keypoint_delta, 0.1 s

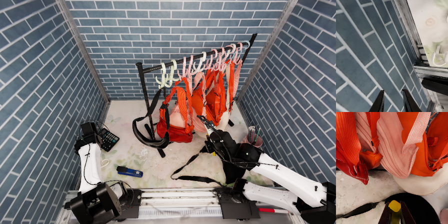R 221 636 366, -14 60 78, 91 -23 34, 13. L -437 693 282, -68 74 0, 66 61 -43, 27. Camera 881, 1 77 64, 100 -1 0

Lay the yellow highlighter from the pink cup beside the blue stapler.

R471496494494501494485505494 L500500500503503498497497502
